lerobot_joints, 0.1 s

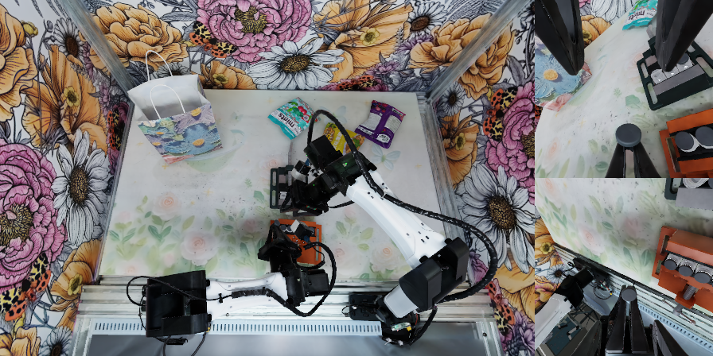R joints 34 106 93 -71 -40 34, 241 -11 180, -28 58 -77, -7 -81 -58, 42. L joints -80 104 65 -54 -66 -54, 200 27 127, 90 17 -41, -11 -80 -58, 8. Camera 58 51 912, 35 0 -94, 4 -100 1
{"right_j1.pos": 34.0, "right_j2.pos": 105.6, "right_j3.pos": 93.0, "right_j4.pos": -71.0, "right_j5.pos": -39.9, "right_j6.pos": 34.3, "right_grip.pos": 45, "left_j1.pos": -80.0, "left_j2.pos": 103.9, "left_j3.pos": 65.1, "left_j4.pos": -54.5, "left_j5.pos": -65.8, "left_j6.pos": -54.2, "left_grip.pos": 9}

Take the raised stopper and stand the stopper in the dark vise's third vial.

{"right_j1.pos": 35.1, "right_j2.pos": 106.5, "right_j3.pos": 91.0, "right_j4.pos": -69.0, "right_j5.pos": -42.1, "right_j6.pos": 36.9, "right_grip.pos": 45, "left_j1.pos": -79.4, "left_j2.pos": 103.4, "left_j3.pos": 66.6, "left_j4.pos": -54.5, "left_j5.pos": -68.2, "left_j6.pos": -53.1, "left_grip.pos": 6}
